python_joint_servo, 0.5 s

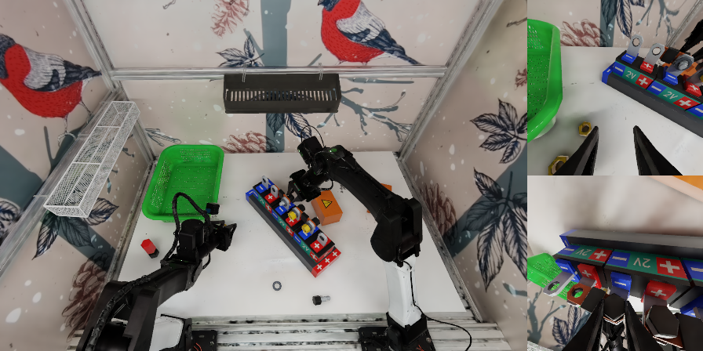R joints 28 123 119 -67 -20 83, 406 -34 149, 9 43 -90, -79 -52 -33, 24. L joints -11 73 18 30 18 -4, 329 185 101, 77 -47 -43, -42 -88 21, 42. Camera -111 72 887, 64 -1 -77, -2 -100 0
right.servo_j([0.486, 2.154, 2.070, -1.172, -0.354, 1.456])
right.gripper.move(0.024)
left.servo_j([-0.188, 1.283, 0.319, 0.522, 0.321, -0.077])
left.gripper.move(0.042)

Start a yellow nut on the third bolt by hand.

right.servo_j([0.485, 2.161, 2.074, -1.175, -0.371, 1.449])
right.gripper.move(0.000)
left.servo_j([-0.060, 1.215, 0.275, 0.324, 0.258, 0.117])
